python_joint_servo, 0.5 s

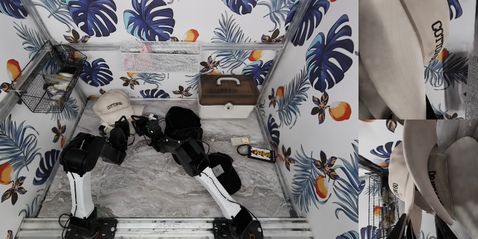R joints 42 158 114 43 -9 102, 522 199 83, 63 77 -1, -18 13 -98, 40. L joints -14 120 46 74 -21 -83, 507 243 116, 99 14 -2, 4 -13 99, 5. Camera -118 -62 884, 63 0 -78, 0 -100 0
right.servo_j([0.734, 2.751, 1.994, 0.752, -0.154, 1.782])
right.gripper.move(0.040)
left.servo_j([-0.246, 2.099, 0.797, 1.288, -0.372, -1.445])
left.gripper.move(0.005)

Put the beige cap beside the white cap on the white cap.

right.servo_j([0.676, 2.146, 1.252, 0.744, -0.130, 1.731])
right.gripper.move(0.034)
left.servo_j([-0.278, 2.106, 0.770, 1.316, -0.410, -1.320])
left.gripper.move(0.000)
